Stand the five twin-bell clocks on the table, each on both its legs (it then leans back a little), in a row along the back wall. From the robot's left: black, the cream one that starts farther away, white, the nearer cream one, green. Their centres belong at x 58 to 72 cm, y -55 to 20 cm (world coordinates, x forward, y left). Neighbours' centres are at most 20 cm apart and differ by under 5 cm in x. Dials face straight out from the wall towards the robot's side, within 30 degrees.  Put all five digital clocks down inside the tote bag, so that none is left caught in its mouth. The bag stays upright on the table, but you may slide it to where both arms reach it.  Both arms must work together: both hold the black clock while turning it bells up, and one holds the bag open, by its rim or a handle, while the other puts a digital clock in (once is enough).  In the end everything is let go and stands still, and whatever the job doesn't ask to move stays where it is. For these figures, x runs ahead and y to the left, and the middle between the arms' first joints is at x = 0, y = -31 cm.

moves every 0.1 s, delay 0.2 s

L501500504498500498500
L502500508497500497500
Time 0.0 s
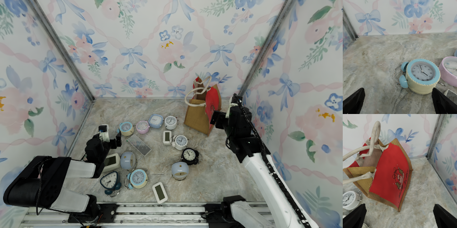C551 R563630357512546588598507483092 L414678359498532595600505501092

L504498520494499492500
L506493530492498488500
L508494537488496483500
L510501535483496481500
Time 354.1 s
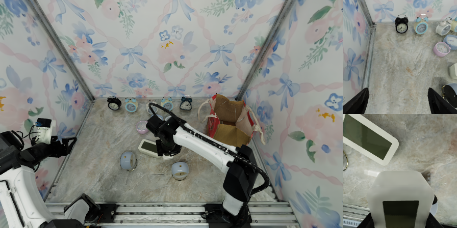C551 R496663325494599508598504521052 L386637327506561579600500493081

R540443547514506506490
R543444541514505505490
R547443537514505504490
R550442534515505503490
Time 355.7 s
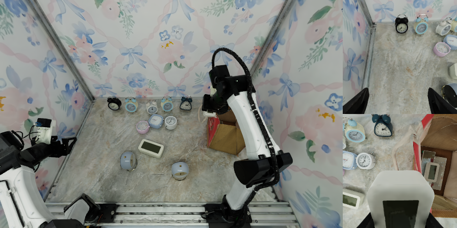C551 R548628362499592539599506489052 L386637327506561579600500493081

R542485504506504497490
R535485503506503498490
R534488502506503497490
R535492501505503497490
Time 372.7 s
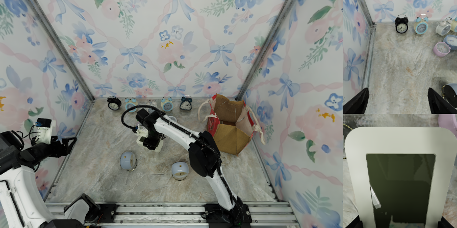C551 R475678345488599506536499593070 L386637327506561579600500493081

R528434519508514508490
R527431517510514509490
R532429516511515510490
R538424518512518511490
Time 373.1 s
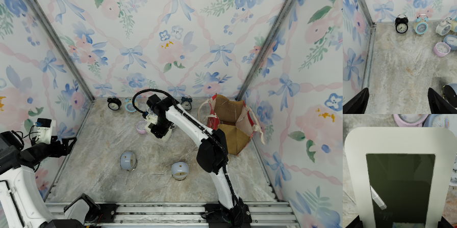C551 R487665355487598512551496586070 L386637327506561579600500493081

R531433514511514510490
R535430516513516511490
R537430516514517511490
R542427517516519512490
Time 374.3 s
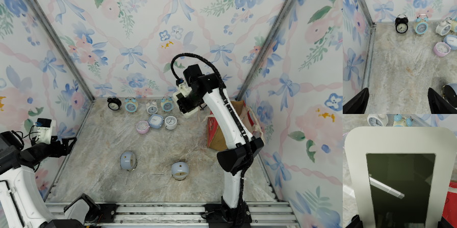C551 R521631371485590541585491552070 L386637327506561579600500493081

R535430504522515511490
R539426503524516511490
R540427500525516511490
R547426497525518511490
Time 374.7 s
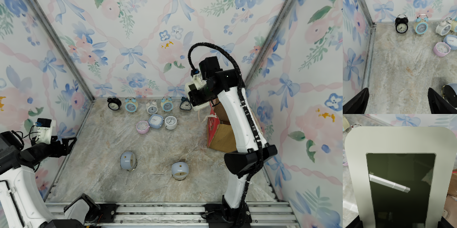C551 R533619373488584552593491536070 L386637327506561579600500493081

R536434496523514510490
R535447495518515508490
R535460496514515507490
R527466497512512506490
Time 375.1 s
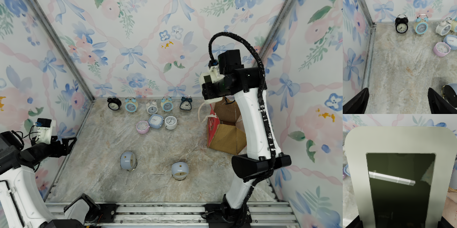C551 R546609373493577563598492520070 L386637327506561579600500493081

R530478495508513505490
R529489492504513504490
R528495490502512504490
R531500488500513504490
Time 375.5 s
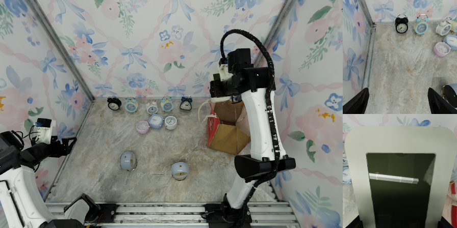C551 R555609373499577563599495509070 L386637327506561579600500493081

R532501487500514503490
R530499486500513503490
R529500484499513503490
R528502483499514503490
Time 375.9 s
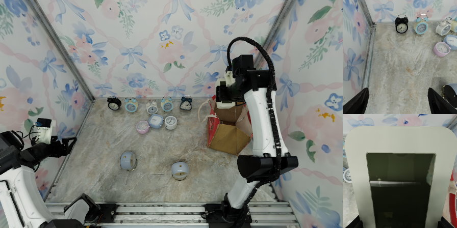C551 R564618371505585553600496497070 L386637327506561579600500493081

R526504483498513503490
R523509483498512502490
R521511485498511502490
R516507488500509502490
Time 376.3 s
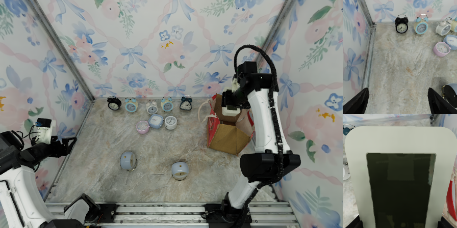C551 R573627367509591541599497486070 L386637327506561579600500493081

R512507495502507502490
R508510500502505502490
R505506502504504501490
R503509505503503502490
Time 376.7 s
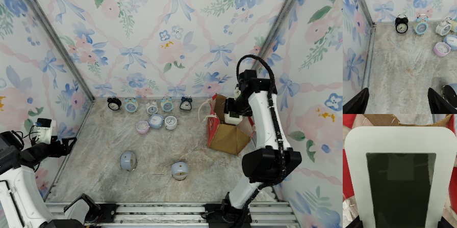C551 R578638362509595529598497479070 L386637327506561579600500493081

R503515508502503502490
R503512509503503502490
R503521510501503502490
R502526511500502502490
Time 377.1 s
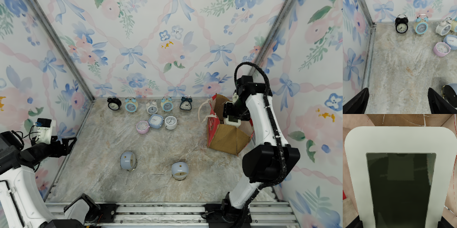C551 R578646361509597522597496478070 L386637327506561579600500493081

R502521510501502502490
R501524510501502503490
R501526511502502503490
R501520510503502502490
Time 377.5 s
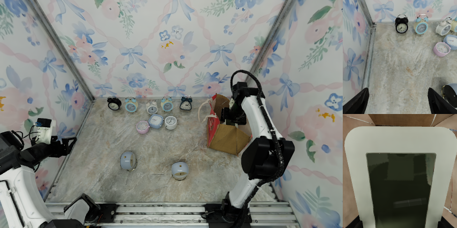C551 R578657362508599515597496478070 L386637327506561579600500493081

R500524511502502502490
R499523512502502502490
R499519511503502502490
R499518510503502502490
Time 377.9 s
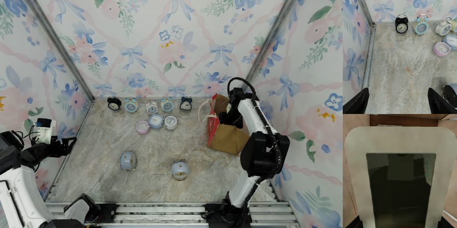C551 R578667362507599510597496478070 L386637327506561579600500493081

R498514510504502502490
R498511510505502502490
R498509509504502501490
R499506508504502501490
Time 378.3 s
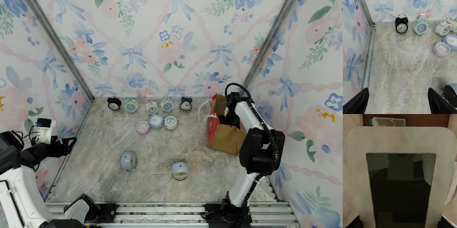C551 R578675362506600507597496478070 L386637327506561579600500493081

R499504508505502501490
R500503507505502501490
R499503507505502501490
R499500507505502501490
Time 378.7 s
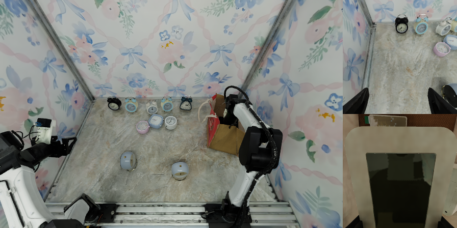C551 R578679363505600507597496477070 L386637327506561579600500493081

R499500507504502501490
R500501506504502501490
R500500504503502501490
R500500503503502501490
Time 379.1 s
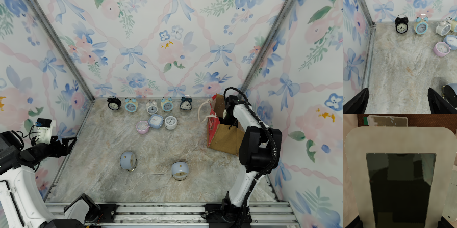C551 R578681364505600508597497477070 L386637327506561579600500493081

R499500502502502501490
R499500502502502501490
R499499501502502501518
R500499501502502501518
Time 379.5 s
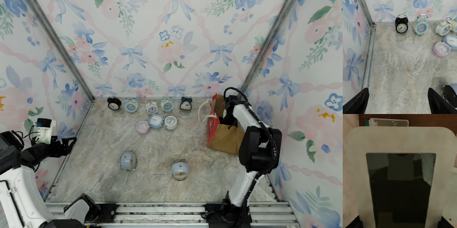C551 R578681364505599509597497477070 L386637327506561579600500493081

R500499501502502501515
R499497502
R499496502
R499495502
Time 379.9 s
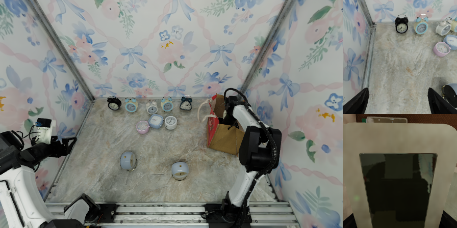C551 R578682364505599509597497476086 L386637327506561579600500493081

R499495502
R499495501
R499495501
R499496501
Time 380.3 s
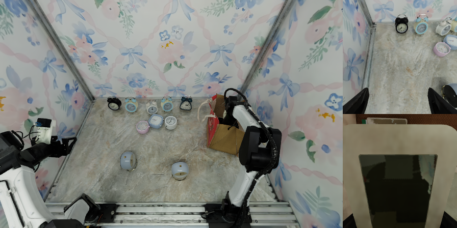C551 R578682364505599509597498475086 L386637327506561579600500493081

R499495501
R500496501
R500496501
R500497500
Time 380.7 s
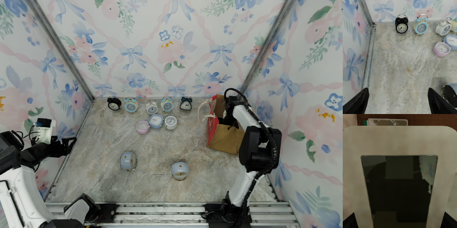C551 R578682364504599510597498475086 L386637327506561579600500493081

hold
hold
hold
hold
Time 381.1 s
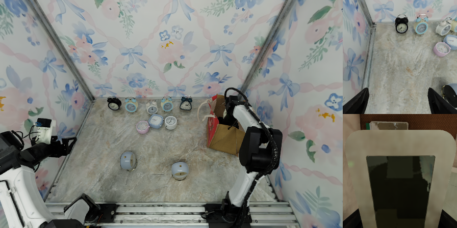C551 R578681365504599511597499475086 L386637327506561579600500493081

R501494499
R501487499
R503469498501500499500
R503452498504500498500
R504435496507499497500
R504428493508499497500
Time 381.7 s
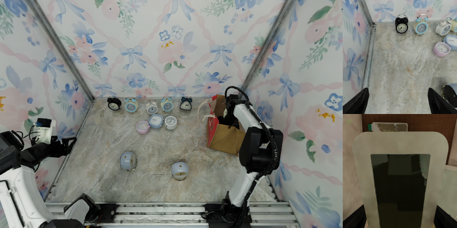C551 R578677365504599512597499475086 L386637327506561579600500493081

R504427491509499496500
R503430489509500496500
R503434487509499495500
R503435487510499494500
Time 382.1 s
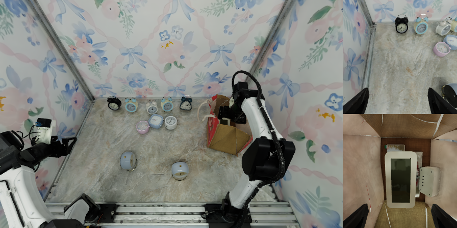C551 R578653366506596526597501475086 L386637327506561579600500493081

R503441484512497494500
R503446481513495494500
R503456475514490495500
R503462474515486495500
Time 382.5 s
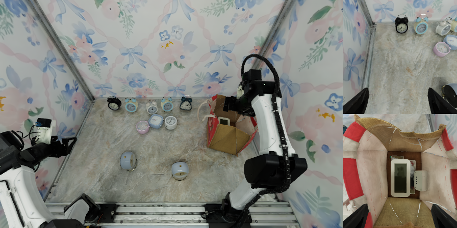C551 R578632363508591541597502476086 L386637327506561579600500493081

R503472475514484495500
R500477480514482496500
R499484492512484496500
R498490499510487497500
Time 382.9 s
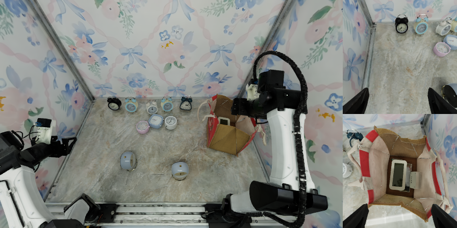C551 R579618351507583555599501486086 L386637327506561579600500493081

R498495507506490498500
R499499510504493498500
R501500511502496499500
R502500510502497499500
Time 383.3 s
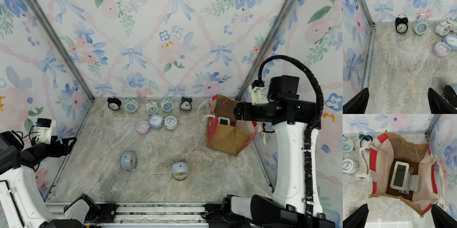C551 R578615347502578562600500497086 L386637327506561579600500493081

R503501509
R503501509
R503501509
R502503507
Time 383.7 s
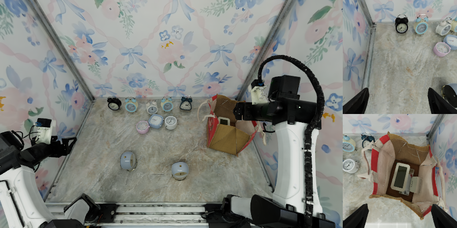C551 R578614348501577563600500499086 L386637327506561579600500493081

R502504505
R501503503
R500502501
hold
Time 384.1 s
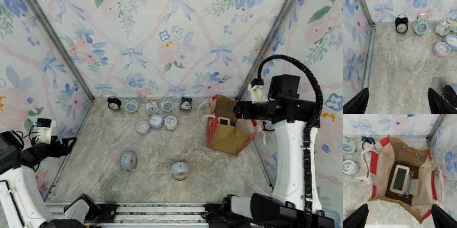C551 R578614350500577564600499500086 L386637327506561579600500493081

hold
hold
hold
hold
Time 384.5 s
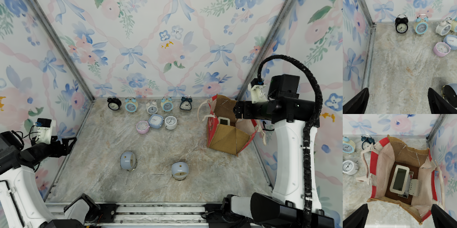C551 R578614350500577564600499500086 L386637327506561579600500493081

hold
hold
hold
hold
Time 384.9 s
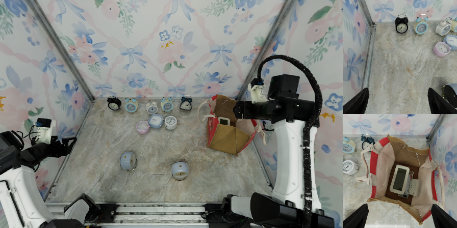C551 R578615350500577564600499500086 L386637327506561579600500493081

hold
hold
hold
hold
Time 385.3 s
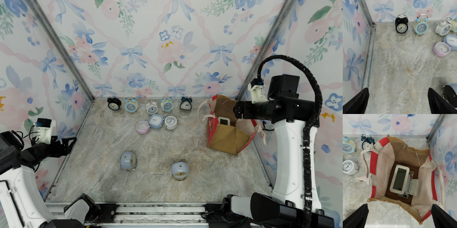C551 R578615350500577564600499500086 L386637327506561579600500493081

done
